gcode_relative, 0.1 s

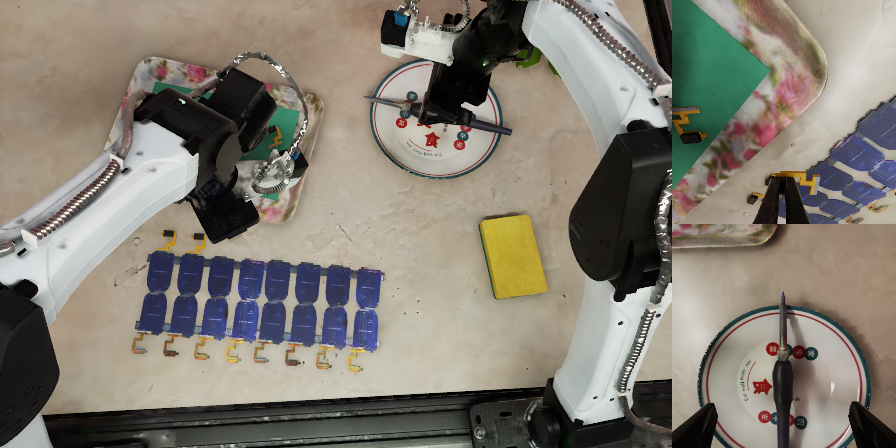R 452 -211 95, 10 32 -94, 93 -36 -2, 92. L 309 82 53, -4 3 -100, -92 -39 3, 7. Camera 92 -29 750, 27 -4 -96, -11 -99 2

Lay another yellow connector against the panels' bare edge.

T1 G91 G1 X0.0 Y0.0 Z0.0 A0.0 B0.0 C0.0 S92.2
T2 G91 G1 X-2.8 Y1.6 Z-3.5 A0.1 B0.0 C-4.2 S0.0
